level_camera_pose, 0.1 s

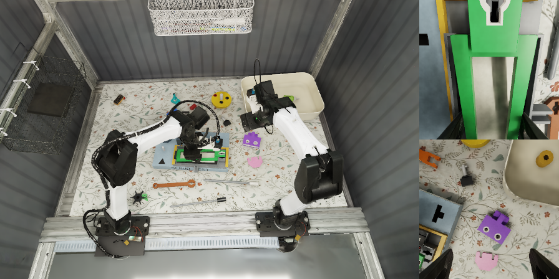R 157 794 539, -13 90 41, 95 0 31, 87. L -70 893 450, 20 98 -3, -6 -1 -100, 56. Camera 959, -2 86 50, 100 3 0
R539698385487590541595500531087 L483723363520598497494499400056

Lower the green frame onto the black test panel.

L482723362519598497493499400015
